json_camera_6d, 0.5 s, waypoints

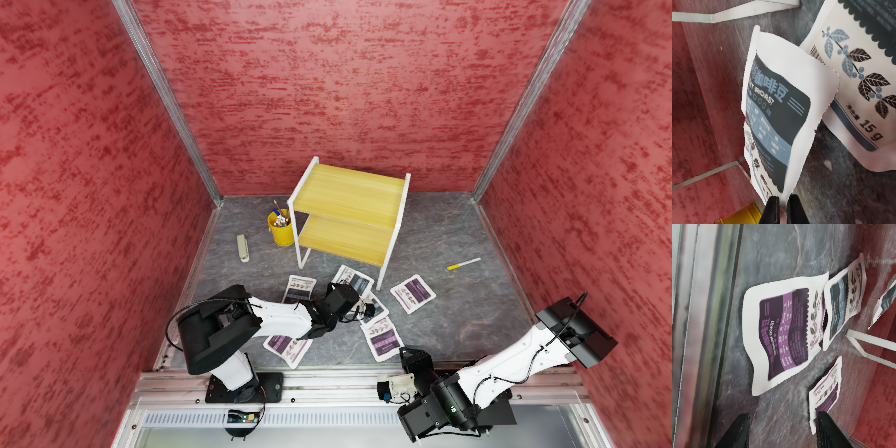R 187 361 732, -24 -9 97, -25 -96 -15, 35. L 20 207 865, 25 -21 95, -18 95 26, 3. Camera 863, -1 -64 -77
{"right": {"position": [0.187, 0.361, 0.732], "rotation": [-0.938, 0.277, -0.210, -0.248, -0.957, -0.152], "gripper": 0.035}, "left": {"position": [0.020, 0.207, 0.865], "rotation": [0.951, 0.238, -0.196, -0.184, 0.949, 0.258], "gripper": 0.003}}

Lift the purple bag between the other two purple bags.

{"right": {"position": [0.187, 0.361, 0.732], "rotation": [-0.938, 0.277, -0.209, -0.249, -0.956, -0.152], "gripper": 0.035}, "left": {"position": [0.016, 0.200, 0.853], "rotation": [0.956, 0.231, -0.179, -0.179, 0.947, 0.265], "gripper": 0.000}}
